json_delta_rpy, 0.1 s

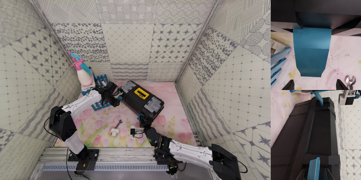R 213 -106 151, 89 40 -20, 25 -7 97, 24. L 360 105 132, 25 -21 -95, -65 -76 0, 56. Camera -47 -60 802, 64 -1 -77, 0 -100 0

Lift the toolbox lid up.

{"right": {"grip": 0.25}, "left": {"position": {"x": -21.1, "y": 1.0, "z": -0.5}, "rotation": {"roll": 2.1, "pitch": -1.2, "yaw": 4.5}, "grip": 0.94}}
